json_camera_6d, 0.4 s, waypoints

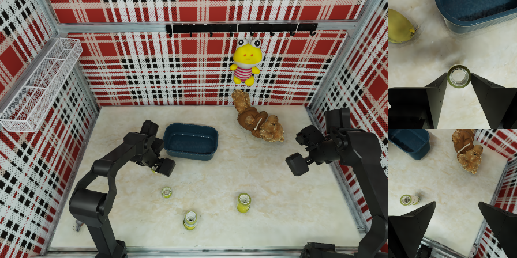R 362 93 765, -12 24 96, 88 -42 21, 86. L -157 154 935, 11 46 88, 91 31 -28, 41. Camera 877, -1 -64 -77
{"right": {"position": [0.362, 0.093, 0.765], "rotation": [-0.455, -0.876, 0.162, 0.883, -0.419, 0.212], "gripper": 0.086}, "left": {"position": [-0.157, 0.154, 0.935], "rotation": [0.403, -0.829, 0.389, 0.909, 0.313, -0.276], "gripper": 0.041}}

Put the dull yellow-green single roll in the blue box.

{"right": {"position": [0.362, 0.093, 0.765], "rotation": [-0.455, -0.876, 0.163, 0.883, -0.419, 0.211], "gripper": 0.086}, "left": {"position": [-0.091, 0.024, 0.907], "rotation": [0.260, -0.866, 0.426, 0.963, 0.203, -0.176], "gripper": 0.035}}
